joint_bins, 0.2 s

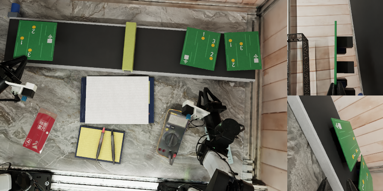R joints -20 97 21 55 -33 -73, 378 -346 87, 92 24 -31, 39 -41 83, 26. L joints 16 99 42 40 49 103, 439 292 164, 80 -57 -19, -16 11 -98, 3. Camera 252 -144 981, 11 2 -99, 7 -100 -1

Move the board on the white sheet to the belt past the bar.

125 136 132 134 123 124 75 138 142 145 121 140 133 0
